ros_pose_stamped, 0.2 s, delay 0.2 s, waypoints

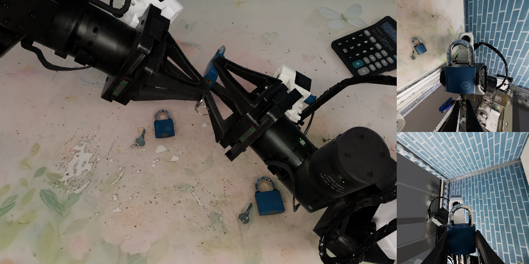R 233 -22 312, 65 68 33, 0 43 -90, 37. L 202 3 329, -10 -84 -53, -4 -53 85, 9. Camera -117 -12 716, 56 2 -83, 2 -100 -1
right_pose: {position: {x: 0.2326, y: -0.0222, z: 0.3121}, orientation: {x: -0.499, y: 0.294, z: -0.187, w: 0.794}}
right_gripper: {position: 0.0370}
left_pose: {position: {x: 0.2018, y: 0.0026, z: 0.3293}, orientation: {x: 0.875, y: -0.044, z: -0.036, w: 0.482}}
left_gripper: {position: 0.0093}

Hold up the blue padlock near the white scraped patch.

right_pose: {position: {x: 0.2321, y: -0.0231, z: 0.3118}, orientation: {x: -0.499, y: 0.294, z: -0.186, w: 0.794}}
right_gripper: {position: 0.0000}
left_pose: {position: {x: 0.2038, y: 0.0024, z: 0.3283}, orientation: {x: 0.873, y: -0.039, z: -0.039, w: 0.485}}
left_gripper: {position: 0.0027}
